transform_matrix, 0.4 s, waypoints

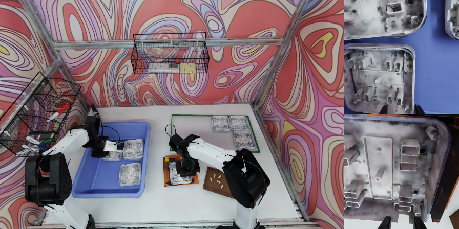R 235 -96 56, -11 2 -99, 11 -99 -3, 21. L 356 299 78, 16 -12 -98, -99 2 -17, 26. Camera -100 -44 873, 66 1 -75, -1 -100 -3
right matrix: 0.989 0.105 -0.107 0.235 0.108 -0.994 0.016 -0.096 -0.105 -0.027 -0.994 0.056; gripper: 0.021
left matrix: -0.038 -0.986 0.163 0.356 -0.992 0.018 -0.121 0.299 0.116 -0.166 -0.979 0.078; gripper: 0.026

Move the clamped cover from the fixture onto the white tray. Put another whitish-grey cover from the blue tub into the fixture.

right matrix: 0.731 0.678 0.077 0.231 0.677 -0.735 0.037 -0.082 0.081 0.026 -0.996 0.082; gripper: 0.053
left matrix: -0.033 -0.986 0.161 0.356 -0.994 0.016 -0.111 0.299 0.107 -0.164 -0.981 0.078
